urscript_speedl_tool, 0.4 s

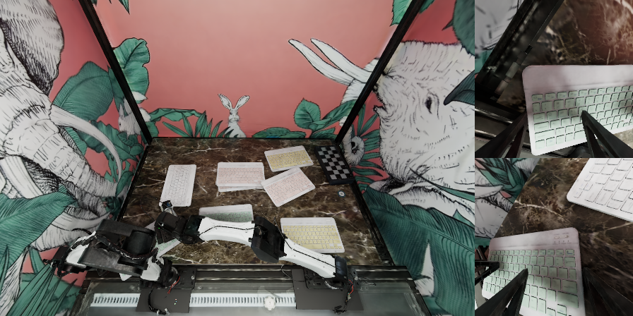R -287 840 308, -61 73 30, 74 39 55, 80. L -435 848 202, 5 96 28, 77 -22 60, 77. Camera 869, 1 77 64, 100 -1 0

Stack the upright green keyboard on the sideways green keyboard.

speedl(in_tool([0.029, -0.007, -0.033, 0.06, 0.09, 0.07]), a=5) # right
rq_move(31) # right
speedl(in_tool([0.000, 0.037, 0.009, -0.03, -0.01, 0.05]), a=5) # left
rq_move(38) # left
